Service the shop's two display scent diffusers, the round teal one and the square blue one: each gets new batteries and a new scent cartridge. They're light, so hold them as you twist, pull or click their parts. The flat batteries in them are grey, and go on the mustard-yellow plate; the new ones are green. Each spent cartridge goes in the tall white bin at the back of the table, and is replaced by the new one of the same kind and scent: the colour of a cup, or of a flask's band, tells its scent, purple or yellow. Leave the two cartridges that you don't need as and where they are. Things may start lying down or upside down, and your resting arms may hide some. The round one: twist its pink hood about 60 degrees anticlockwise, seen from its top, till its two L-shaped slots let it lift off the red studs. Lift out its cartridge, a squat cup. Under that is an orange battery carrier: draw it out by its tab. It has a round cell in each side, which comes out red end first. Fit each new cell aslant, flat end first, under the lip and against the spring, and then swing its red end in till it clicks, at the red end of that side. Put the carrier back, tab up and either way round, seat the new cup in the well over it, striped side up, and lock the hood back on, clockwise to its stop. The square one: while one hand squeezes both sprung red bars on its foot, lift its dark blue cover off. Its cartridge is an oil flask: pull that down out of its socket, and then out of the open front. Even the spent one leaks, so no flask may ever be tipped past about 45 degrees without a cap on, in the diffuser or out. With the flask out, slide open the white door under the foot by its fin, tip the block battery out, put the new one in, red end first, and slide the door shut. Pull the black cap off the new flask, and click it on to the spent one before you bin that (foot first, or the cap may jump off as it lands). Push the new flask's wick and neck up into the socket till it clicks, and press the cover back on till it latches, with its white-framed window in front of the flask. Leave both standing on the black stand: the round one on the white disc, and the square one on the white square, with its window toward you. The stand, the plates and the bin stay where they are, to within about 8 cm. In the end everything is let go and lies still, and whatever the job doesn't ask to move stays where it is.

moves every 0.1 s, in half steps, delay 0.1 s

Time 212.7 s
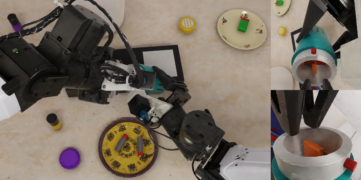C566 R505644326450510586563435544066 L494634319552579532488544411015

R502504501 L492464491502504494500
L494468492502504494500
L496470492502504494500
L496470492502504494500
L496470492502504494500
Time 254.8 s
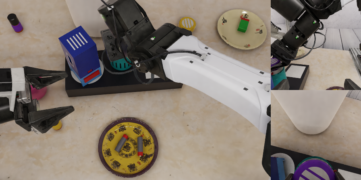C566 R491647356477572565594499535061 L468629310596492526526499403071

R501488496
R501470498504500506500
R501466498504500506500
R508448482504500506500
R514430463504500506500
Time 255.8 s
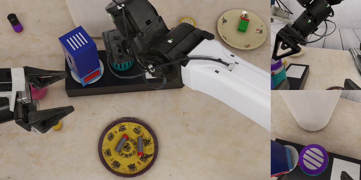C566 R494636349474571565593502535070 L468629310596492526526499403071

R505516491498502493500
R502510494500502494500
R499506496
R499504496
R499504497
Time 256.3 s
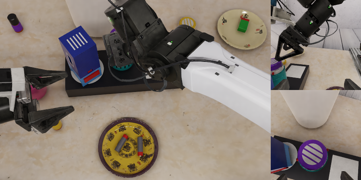C566 R495637348476572565594500535070 L468629310596492526526499403071

hold
hold
R500504500
hold
R500504500
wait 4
R511498491506486508505 L496504520494492513500
R525494481511474516505 L489508539487486525500
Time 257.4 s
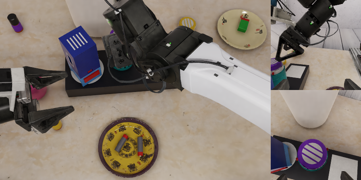C566 R495638347477572565594499535071 L468630310596493526526498403071

R534482473519462525508 L486506554484480535508
R530444485529456535506 L483520564477476539508
R516424495537452542508 L483548564465474543509
R506428494539448542505 L480558561462474546505
R501446492537446540505 L480550554466476546506
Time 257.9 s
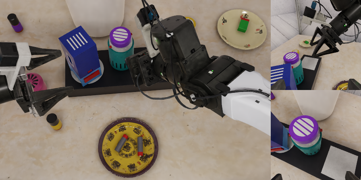C566 R505642340458566562586506551083 L465627321592512538538500408082

R498456493537446540500 L481546551468478546500
R491466501539444540500 L482544547470478545505
R487468506541444541500 L483536545472480546500
R480476515544442540500 L486530544475480544500
R475490519544442540500 L482524547475480544500
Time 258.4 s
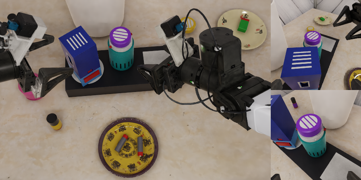C566 R510644340432548555568515572087 L461632334577542547554497416089

R471508524544442538500 L489520528483486532500
R470514526544442538500 L492516510489492522500
R472508529546446538506 L497510495494498511500
R475496525548450535506 L504500495498502506500
R476476528548456533500 L508494496
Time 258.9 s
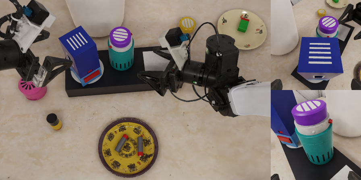C566 R507658345413530539546519587089 L458636339565558549561498421089

R482454522544468527500 L509490499
R489458515537474523500 L508488501
R494472511530476518500 L508488502
R497488516525480514500 L506492502
R499496515519482513500 L504498499
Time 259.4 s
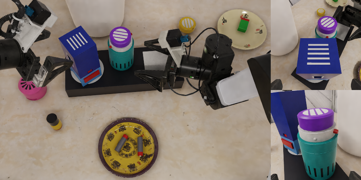C566 R503660349404511526527508596092 L459635338565559548560499420089

R501494511515484511500
R501492511516486509500
R503494511514486509500
R504498512514488509500
R505498510512490508500
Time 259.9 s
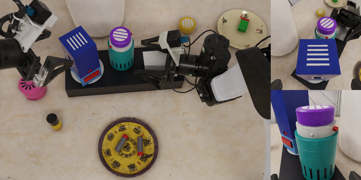C566 R502662350402505519519505598092 L459635338565559548560500420089

R506494506509492505500
R507490504509494505500
R506486506508496502500
R506488508508498502500
R508492507506498502500
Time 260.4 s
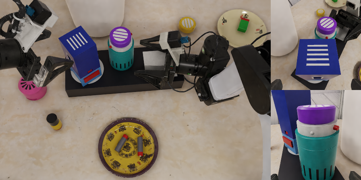C566 R502663351401502516517503599092 L459635338565559548560499420089

R506494506
R505498504
hold
hold
hold
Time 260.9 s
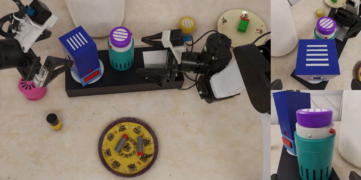C566 R503662352401501516516501599092 L459635338565559548560499420089

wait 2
R481502506500494500500
R462502513500488500500
R449504513500486500500
R448506504494488498500
R450510492492490498500
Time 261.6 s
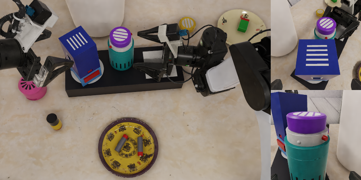C566 R500661355401500512512497599092 L459635338565559548560499420089

R467512491491494497500
R472512495492498498500
R476510496492498498500
R473508498
R471506499
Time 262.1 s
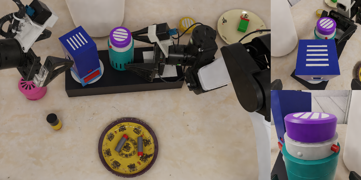C566 R495661355400500508508499600092 L459635338565559548560499420089

R471508499
R472508501494502498500
R477510501494502498500
R483508501494502498500
R489508501494502498500
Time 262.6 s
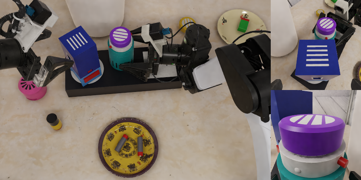C566 R491661354400500507507499600092 L459635338565559548560499420089

R492506499
R490506499
R492506499
R492506499
R494504498
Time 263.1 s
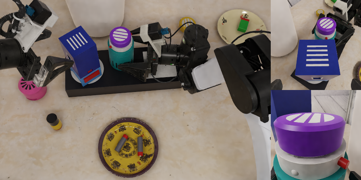C566 R490662355400501508508500600092 L459635338565559548560499420089

hold
hold
hold
hold
R500500500502500501460
